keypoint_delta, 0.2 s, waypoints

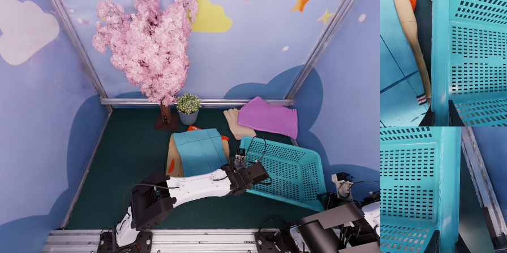R 542 682 193, 0 83 56, 97 14 -21, 17. L 221 676 284, 32 80 51, 94 -21 -26, 15. Camera 793, 1 77 63, 100 -1 0

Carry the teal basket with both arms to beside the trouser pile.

R504515501509501497476497504 L497519491469515496496508485
